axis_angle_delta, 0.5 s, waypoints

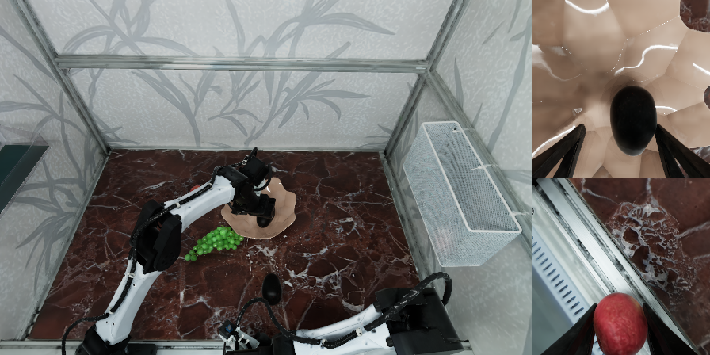R 2 -29 33, 18 37 -91, 80 -59 -9, 57. L 419 -51 50, 17 -28 -94, -26 -94 23, 88. Camera -113 -66 902, 63 -1 -78, 0 -100 1

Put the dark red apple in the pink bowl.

right position: 3.8 -0.3 5.1; rotation: -0.70 0.22 -0.69 1.5; gripper: 4.8
left position: 5.7 15.7 6.0; rotation: 0.90 -0.42 0.07 10.5; gripper: 9.3
